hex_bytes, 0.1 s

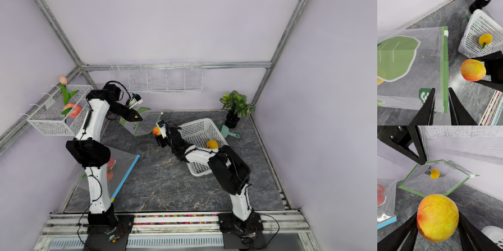R -168 635 470, -65 29 70, 73 1 68, 66. L -289 578 529, 53 81 23, 69 -26 -67, 21. Camera 791, 0 77 64, 100 0 0

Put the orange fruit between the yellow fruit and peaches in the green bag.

7CD7FD8C480D7EF80752E800800800800800800D2E
